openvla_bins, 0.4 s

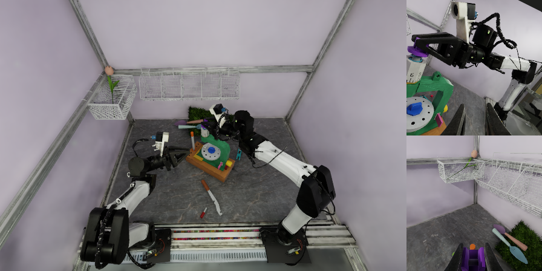R 9 -61 751, -85 -33 42, 52 -66 54, 22. L -69 66 675, 95 -31 2, 14 36 -92, 23. Camera 888, 0 -63 -78

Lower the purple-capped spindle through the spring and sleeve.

129 127 128 130 127 127 136 128 128 128 128 128 128 64
